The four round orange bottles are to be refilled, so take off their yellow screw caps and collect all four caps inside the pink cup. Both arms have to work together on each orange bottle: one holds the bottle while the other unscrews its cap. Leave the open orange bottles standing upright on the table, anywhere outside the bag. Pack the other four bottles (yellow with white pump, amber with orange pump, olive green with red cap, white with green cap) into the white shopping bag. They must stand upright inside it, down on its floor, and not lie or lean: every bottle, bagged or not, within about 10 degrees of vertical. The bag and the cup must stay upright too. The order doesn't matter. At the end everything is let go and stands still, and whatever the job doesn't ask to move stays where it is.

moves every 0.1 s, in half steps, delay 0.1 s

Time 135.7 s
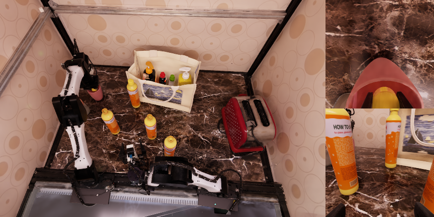C559 R460721334479502598598503521085 L398722414499598518599499511030

L497506510
L499500508
L499494506
L499494506
L498494504
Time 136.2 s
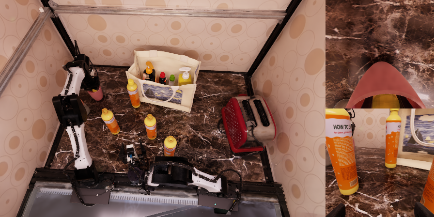C559 R460721334479502598598503521085 L397724416499598520599499511030

L498494502
L498494502
L498494502
L498494502
L498496500
L498496500
L500496500
L500496500
L500496500
L498496500
L500496500
L500496500
hold
L500496500500500500514
L500496500500500500507
L500496500500500500506
hold
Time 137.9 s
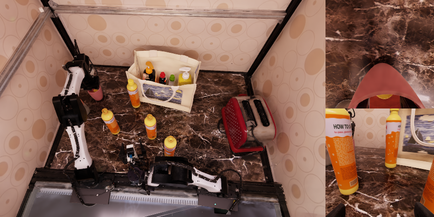C559 R460721334479502598598502521086 L397723416498598521599499512037

hold
hold
hold
L501484488494500499500
L504468474490500499500
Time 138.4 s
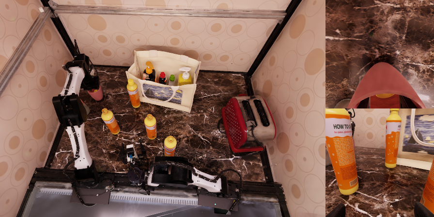C559 R460721334479502598598502521086 L397723415498598520599499512037

L505452467490500497500
L507448459488500497500
L509430465494502499500
L512410475500504498500
L530406479506510498500
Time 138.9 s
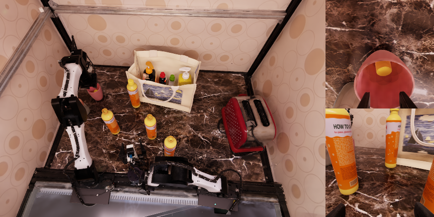C559 R460721334479502598598502521086 L398710412499598518599499512037

L546414478508518497500
L587436463504532496500
L619428456510542495500
L644412448521552492500
L656406445531558491500
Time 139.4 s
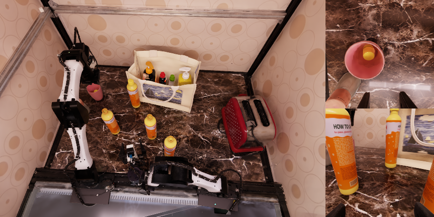C559 R460721334479502598598502521086 L413697405502598521600499494037

L654410443541560489500
L652420445547560486500
L636436446545556484500
L622444450545550484500
L591458466537540485500
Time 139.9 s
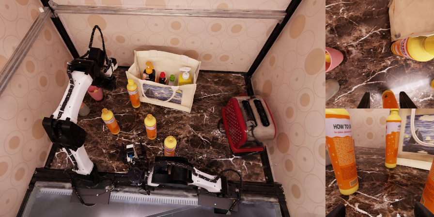C559 R460721334479502598598502521086 L442683387520590538590499455037

L568470476529530488500
L542478496521518490500
L525488506513510493500
L519490508509508493500
L515492507507506493500
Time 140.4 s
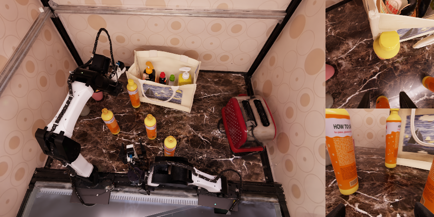C559 R460721334479502598598502521086 L447680385526586543586500448037

L514494505508506495500
L514494505506506496500
L512494503506504496500
L510490501504504496500
L506494499
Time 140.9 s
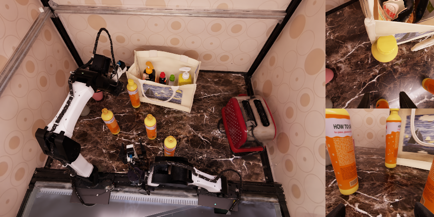C559 R460721334479502598598502521086 L449680386529585544584500446037

L502496500
hold
hold
hold
L507504515502498500518
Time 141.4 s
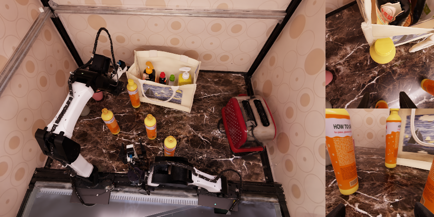C559 R460721334479502598598502521086 L449680386529585545584499446037

L517510533504498500518
L530522552502498500510
L536534565
L536544573
L532546570496494502500
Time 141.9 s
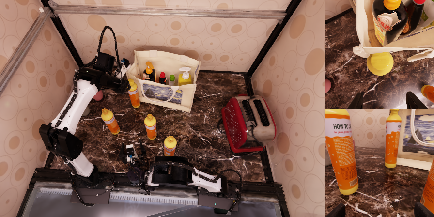C559 R460721334479502598598502521086 L455682392531584545583499444055

L523534556498494502500
L516524547500494502500
L507516530500494502500
L502512522500494502500
L500512518498494502500
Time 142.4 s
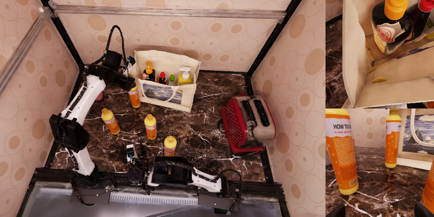C559 R460721334479502598598502521086 L458685398531584545583499444055

L500514518498494502500
L499514516498494502500
L499518516496494502500
L499516512496494502500
L499510508
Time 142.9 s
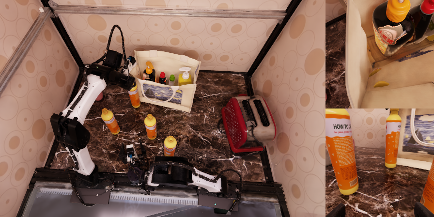C559 R460721334479502598598502521086 L459687400530584545584499445055

hold
hold
hold
hold
hold
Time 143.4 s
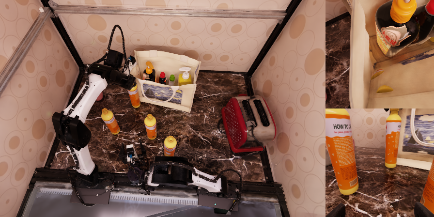C559 R460721334479502598598502521086 L458687400529584545584499446055

hold
L500502498500502500460
L500502498500502500460
L500502498500502500464
L498502498500500500470
L498502498500500500470
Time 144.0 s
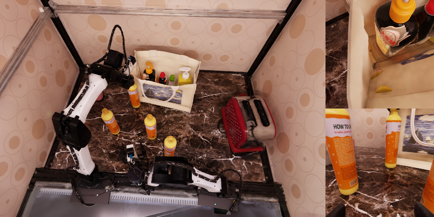C559 R460721334479502598598502521086 L459687400530584545584499446030

L498502498500500500470
L500486504506500498490
L503470510512500495490
L502452502514502495490
L501432494516502495490
L502420478514512497490
L505408459514522499490
L507394435516540497490
L511380417521558492490
L515378394527574486490
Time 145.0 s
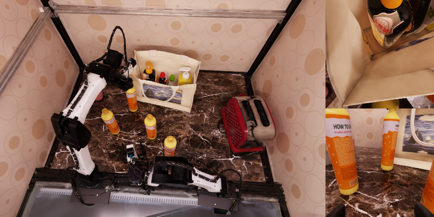C559 R460721334479502598598502521086 L458686392530588536577500436030

L518378380529586482490
L515400368529590482490
L514430360523592484490
L512460356517590487490
L510472355515588485490
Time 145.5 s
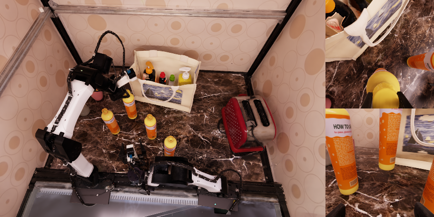C559 R460721334479502598598502521086 L458676369547586520537502407030

L509482373515576483490
L509488387516564481490
L511496419514544479490
L515504443510530479490
L520498470510520479490
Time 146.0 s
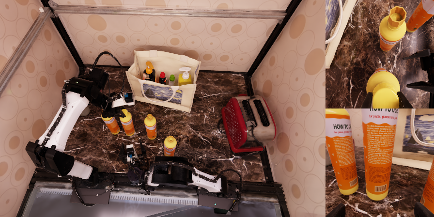C559 R460721334479502598598502521086 L456685349550587501504499400030

L523488488512514479490
R491502515500496500500 L524480496512510477490
R484504529500494498500 L524476494510508477490
R480502550 L517482491506506481490
R478500570 L513490491503504486490
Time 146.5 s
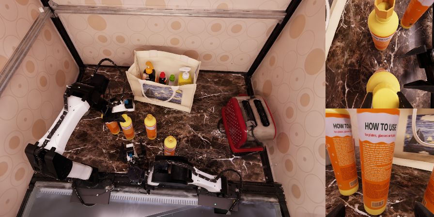C559 R459721337478502598598501522086 L456687348551586501501501400030

R478502570500498500500 L509496491499504490490
R477506564 L507504491497504492490
R480512544498496500500 L507502491495504492490
R483518534 L507502491495504492490
R485524517 L507502491495504492490
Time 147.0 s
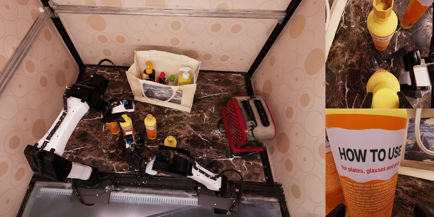C559 R457718350480501598598503520086 L456687348551586502501501400030

R487524507 L507502491495504492490
R488524503 L507502491495502492490
R490524501 L507502491496502494490
R492522501 L507502491496502494490
R492524501 L505502494
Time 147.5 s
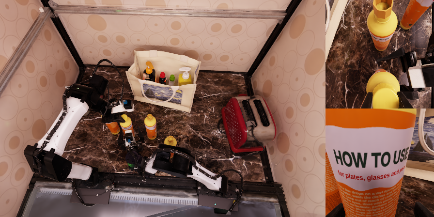C559 R457719350479502598598503521086 L456687348552585501501501400030

R494522501 L505502494
R496518500 L505502494
R500510500 L506502496
L506502496
L506502496
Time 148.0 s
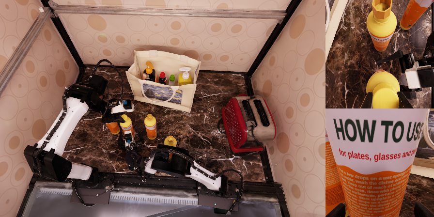C559 R456722350478503597597502522086 L456687348553585501501501400030

L506502496
L504502496
L504502496
L504502496
L504502496
L504502496
L504502496
L502502496
L502502496
L502502496
L502502496
L502502496
hold
R500498502502502502460
R500500502502502502460
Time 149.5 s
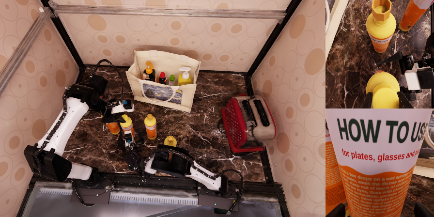C559 R456722350478503597597503522067 L456687348554584501501501400030

R500500500502502500460
R502498502500502500460
R502498500500502498460
R502498500500502498460
R502498500500502498460
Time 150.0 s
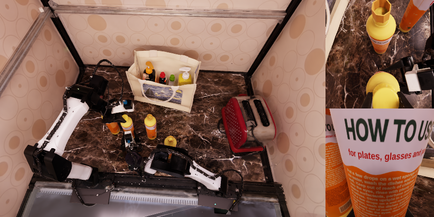C559 R456722350477502597597504523046 L457687348555584501500501400030

L493500515498470504490
L491498531498442504490
L485498531498414504490
L481498532498396504490
L476498528500384502490
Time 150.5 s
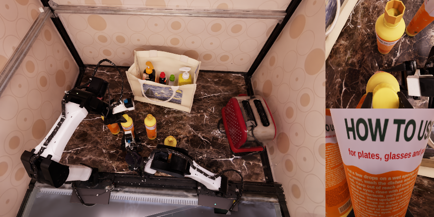C559 R456722350478502598597504522046 L457687348552584517531500405030

L470498527498376502490
L466498523500374502490
L463498519500372502490
L461498515500374500490
L457498512502374500490
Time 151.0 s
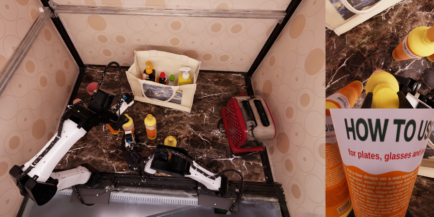C559 R456722350479502598598504521046 L457687348531584544582499442030

L456500508502376500490
L456498504502378500490
L460498501500382500490
L464500497500388502490
L470500499501402506490
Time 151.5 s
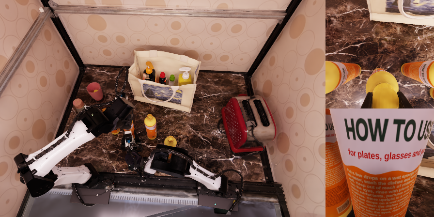C559 R456722350479502598598503521046 L456686348500584555600499501030

L474502498499418508490
L474480504505440508490
L477458510512458503490
L485448507518476502490
L490438505526490502490
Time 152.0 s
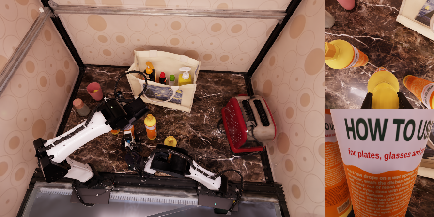C559 R456722350479502598598502521046 L456685348482584551596503529030

L493442507526496502490
L491450509522496500490
L491456513518496496490
L491458515518496496490
L491458515518496496490
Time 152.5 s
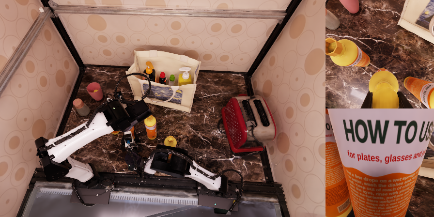C559 R456721350479502598598502521046 L456683346480582554595503530030

L491458515518496496490
L491462515516496499490
L487470515514496501490
L485478513512496503490
L487484511510498501490
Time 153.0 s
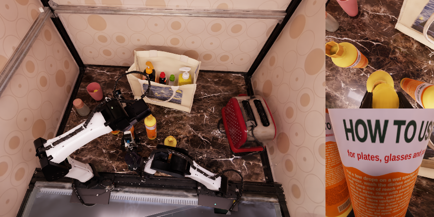C559 R456722350478502598598501522046 L456678347481579558595500530030

L491490507506498501490
L494496504
hold
L502504502
L502504502
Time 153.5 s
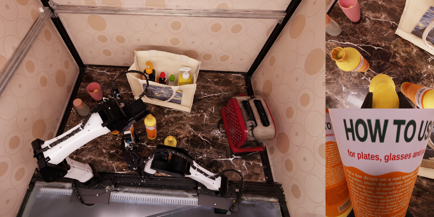C559 R456722350478502598598502522046 L455677348481578560595500531030

L502504502
L502504502
L502504502
L502504502
L502504500
L502504500
L502504500
R500500500500500500540 L491504515493502509490
R500500500500500500540 L479504532487504517490
